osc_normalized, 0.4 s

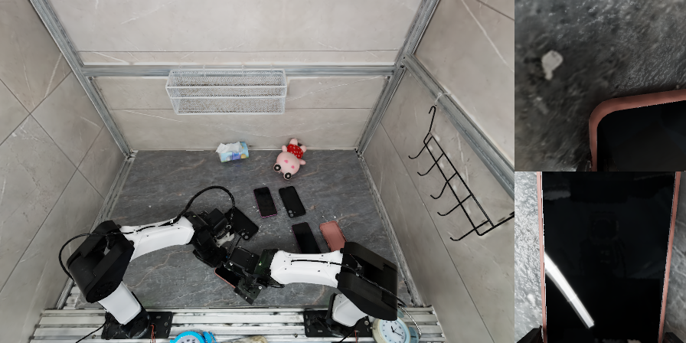R 116 -36 25, 12 21 -97, 84 -54 -1, 72. L 181 79 20, -15 -21 -97, -52 -81 26, 11. Camera -117 -57 888, 64 -1 -77, -1 -100 0

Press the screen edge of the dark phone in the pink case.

[-0.003, 0.001, -0.001, 0.002, -0.004, 0.003, -0.57, 0.029, -0.025, -0.039, -0.024, -0.041, -0.009, 0.81]
